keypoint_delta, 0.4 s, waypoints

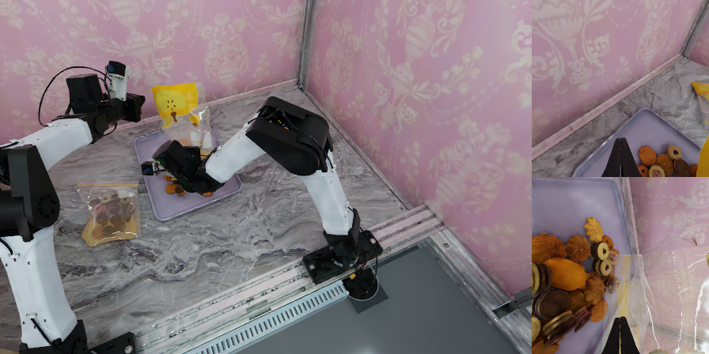R -234 611 571, -32 44 84, 2 -88 47, 2. L -367 511 701, 27 36 89, 96 -2 -28, 0. Camera 712, 0 78 63, 100 1 0

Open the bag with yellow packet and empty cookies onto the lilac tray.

R500501500502496502502504498 L525464454504492501496492503
